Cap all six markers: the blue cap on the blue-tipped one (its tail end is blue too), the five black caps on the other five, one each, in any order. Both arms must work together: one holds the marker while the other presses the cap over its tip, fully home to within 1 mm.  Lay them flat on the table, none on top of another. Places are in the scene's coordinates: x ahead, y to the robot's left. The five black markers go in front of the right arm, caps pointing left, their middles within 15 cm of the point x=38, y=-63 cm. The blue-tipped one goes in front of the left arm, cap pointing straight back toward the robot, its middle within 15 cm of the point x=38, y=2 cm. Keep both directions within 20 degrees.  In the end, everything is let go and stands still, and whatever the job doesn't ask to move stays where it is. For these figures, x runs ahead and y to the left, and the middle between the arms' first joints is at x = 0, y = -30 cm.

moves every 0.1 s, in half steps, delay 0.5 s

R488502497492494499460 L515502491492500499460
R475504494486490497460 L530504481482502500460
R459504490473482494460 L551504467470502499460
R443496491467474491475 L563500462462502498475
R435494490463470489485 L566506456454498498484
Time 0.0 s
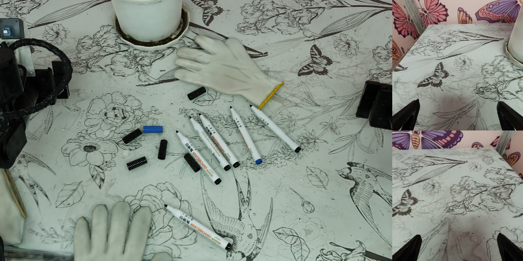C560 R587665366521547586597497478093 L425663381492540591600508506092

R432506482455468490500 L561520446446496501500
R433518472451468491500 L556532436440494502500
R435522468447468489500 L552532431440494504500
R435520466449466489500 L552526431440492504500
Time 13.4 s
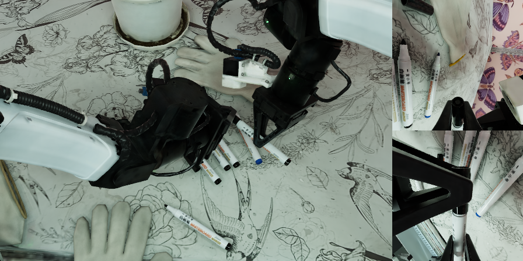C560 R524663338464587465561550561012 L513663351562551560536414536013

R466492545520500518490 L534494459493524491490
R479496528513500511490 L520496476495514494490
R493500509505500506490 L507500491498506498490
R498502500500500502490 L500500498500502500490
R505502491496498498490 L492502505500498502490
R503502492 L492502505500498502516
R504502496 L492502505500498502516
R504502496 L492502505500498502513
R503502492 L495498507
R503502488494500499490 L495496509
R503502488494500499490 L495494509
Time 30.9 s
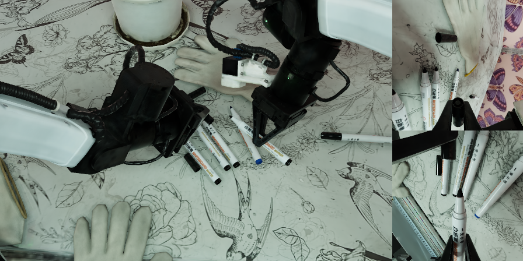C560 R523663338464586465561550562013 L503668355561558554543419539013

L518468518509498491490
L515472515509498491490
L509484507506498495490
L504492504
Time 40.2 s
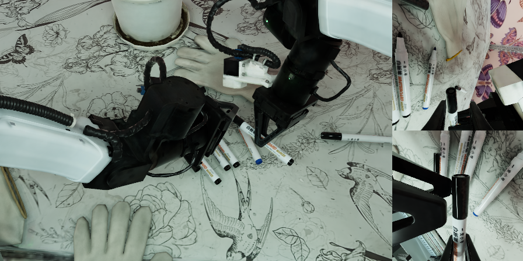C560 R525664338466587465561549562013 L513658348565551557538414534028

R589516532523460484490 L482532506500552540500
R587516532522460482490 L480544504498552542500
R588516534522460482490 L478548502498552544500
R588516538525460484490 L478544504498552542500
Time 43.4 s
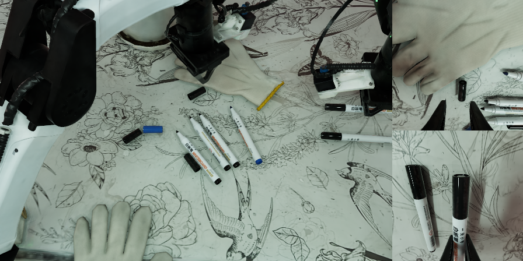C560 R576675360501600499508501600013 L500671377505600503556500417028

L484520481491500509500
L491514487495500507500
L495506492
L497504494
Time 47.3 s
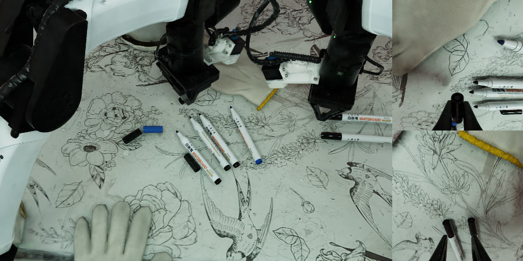C560 R550670356501600497534502594029 L492671363502600494561494421013

R415494496502548500500 L475460464509462463490
R417502494500548500500 L475462464509464463490
R417504492500548500500 L472464462507464463490
R421504491500546500500 L475466464505464465490
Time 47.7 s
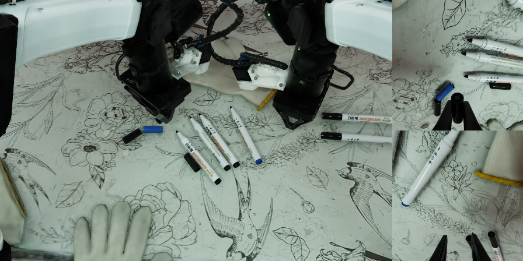C560 R537669351501600498550501586029 L483670351513599493572486432013

R427502495500544500500 L479466470505468467490
R444502499500536500500 L490470483505474471490
R456506500500532498500 L497474494506482477490
R462508502500528498500 L504476502506486481490
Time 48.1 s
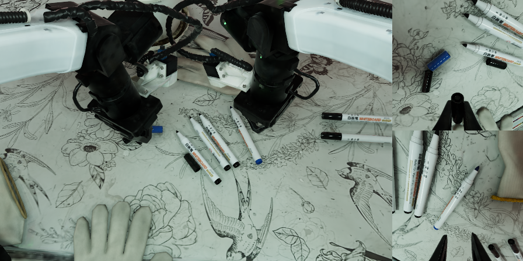C560 R523669349500600499564501576029 L475668340525597497581478445013

R464508503500526498500 L505478506504488484490
R468508503502522500500 L503478506504490484490
R474506506502518500500 L503478508505492485490
R481504508502514500500 L505480510507494487490
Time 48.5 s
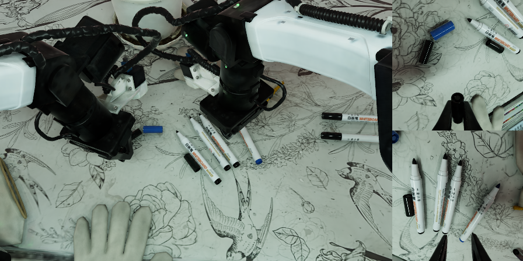C560 R513669347500600499575501566029 L470666334534594501584470455013

R483510512502514500500 L507480511507494487490
R487514511502512500500 L507480511507494489490
R489518511502512500500 L509480513507496489490
R487520511502512502500 L509480513507496489490
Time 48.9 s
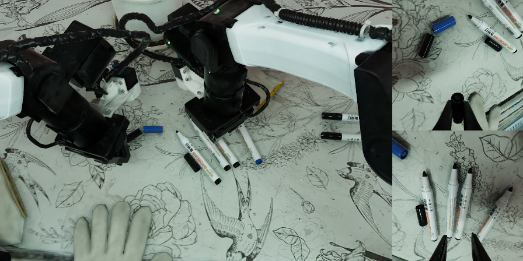C560 R508670345501600498581500559029 L469666332536593502585468459013

R487516513504510502500 L507484511505496491490
R489514513504508502500 L505488508503498494490
R493512511 L502494504
R495512509
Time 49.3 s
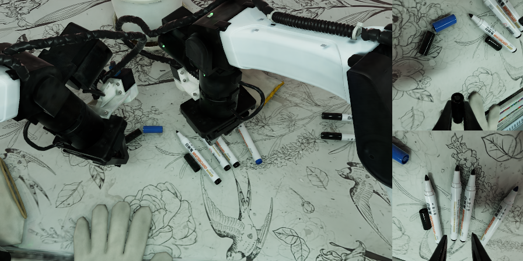C560 R507672345501600497583500556029 L469665332537593503585467459013

R497512508
R497512508
R499512506
R498508504
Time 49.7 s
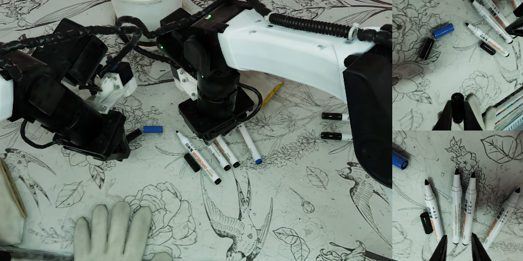C560 R506672345500600498585500553029 L470663334541591505585465460013

R500504504
hold
hold
hold
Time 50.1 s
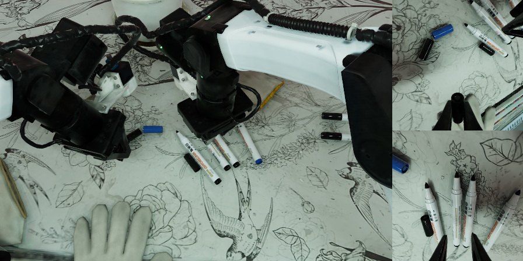C560 R506673346500600499585501552029 L470663334541591505584464460013

hold
R494498501500496498500 L492500503
R486498501 L484500504
R478496502500492500500 L476500504
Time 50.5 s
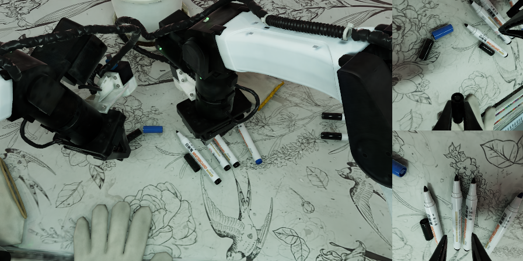C560 R505674346500600499586501552029 L470663334541591505584464460013

R476490504500492500500 L476500500
R478486504502492500500 L477504494
R480486504500492500500 L481506492496506502490
R486488501500492500500 L483506490496506502490
R486490501500492500500 L483506490496506502490
R486490501500492500500 L481506490496506500490
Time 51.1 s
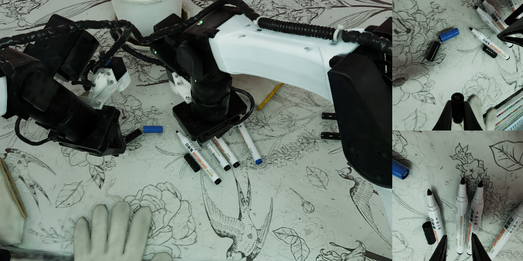C560 R503675346501600498585500553029 L467663336541591508585464462013

R488488503500494500500 L487506489496506500490
R492488503 L493506487496506500490
R498488502 L496508484496506502490
R498490502 L497508486496504502490
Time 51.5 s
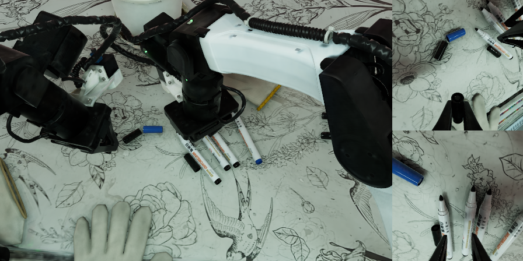C560 R500675346500600498583501555029 L464663336541591508585465462013

R498490502 L497508486496504502490
R498492502 L497508486496504502490
R500494500 L499508486
L499504490
